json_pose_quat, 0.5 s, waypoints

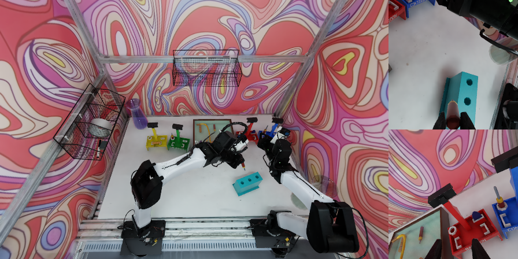R 393 -312 209, 97 -5 -23, -16 -85 -50, 30. L 254 -162 201, 17 -74 -65, -80 -49 36, 13. Camera -122 58 885, 64 0 -77, -1 -100 -1
{"right": {"position": [0.393, -0.312, 0.209], "rotation": [0.151, -0.750, 0.225, -0.603], "gripper": 0.030}, "left": {"position": [0.254, -0.162, 0.201], "rotation": [0.334, 0.824, -0.379, 0.255], "gripper": 0.013}}

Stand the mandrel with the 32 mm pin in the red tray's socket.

{"right": {"position": [0.348, -0.269, 0.235], "rotation": [0.261, -0.735, 0.359, -0.513], "gripper": 0.031}, "left": {"position": [0.292, -0.152, 0.231], "rotation": [0.476, 0.781, -0.258, 0.312], "gripper": 0.008}}
